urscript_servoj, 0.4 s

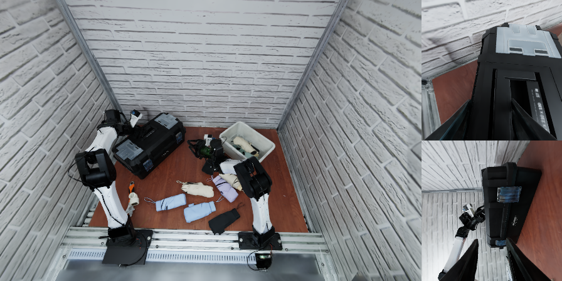R joints 31 119 67 46 -29 87, 446 55 171, 50 86 -11, -6 -9 -99, 46. L joints 16 121 105 -36 34 33, 545 357 175, 64 -40 -66, -51 -86 3, 58. Camera -120 -50 915, 63 -1 -78, 2 -100 3
servoj([0.5432, 2.0780, 1.1638, 0.8019, -0.5147, 1.5203]) # right
rq_move(130) # right
servoj([0.2781, 2.1056, 1.8243, -0.6214, 0.5897, 0.5769]) # left
rq_move(97) # left

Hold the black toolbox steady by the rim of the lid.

rq_move(132) # right
servoj([0.1776, 1.9643, 1.5852, -0.3976, 0.3202, 0.2227]) # left
rq_move(116) # left
